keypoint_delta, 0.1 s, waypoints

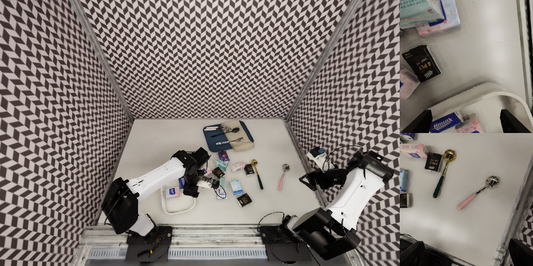R 462 652 298, -20 88 44, 92 2 38, 89. L -19 766 289, 19 98 -7, -25 -2 -97, 71. Camera 885, -1 77 63, 100 1 0

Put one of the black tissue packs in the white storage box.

R501500501499500498499501498 L583496507497489473560486457
